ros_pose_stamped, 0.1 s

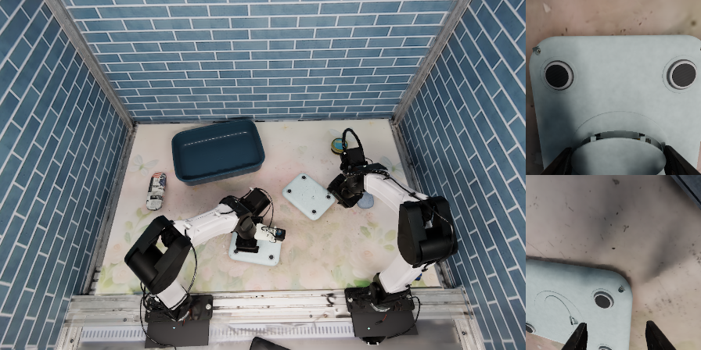R 338 -223 53, 20 19 -96, -71 -65 -27, 42. L 198 68 31, -4 -23 -97, -98 20 0, 66. Camera -112 43 980, 51 -1 -86, -4 -100 -1
right_pose: {position: {x: 0.3377, y: -0.2229, z: 0.0528}, orientation: {x: -0.907, y: 0.398, z: -0.052, w: 0.127}}
right_gripper: {position: 0.0419}
left_pose: {position: {x: 0.1977, y: 0.0676, z: 0.0309}, orientation: {x: 0.628, y: -0.769, z: 0.076, w: 0.090}}
left_gripper: {position: 0.0656}

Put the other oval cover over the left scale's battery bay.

right_pose: {position: {x: 0.3375, y: -0.2229, z: 0.0528}, orientation: {x: -0.907, y: 0.398, z: -0.052, w: 0.127}}
right_gripper: {position: 0.0427}
left_pose: {position: {x: 0.1967, y: 0.0687, z: 0.0303}, orientation: {x: 0.629, y: -0.769, z: 0.072, w: 0.089}}
left_gripper: {position: 0.0641}
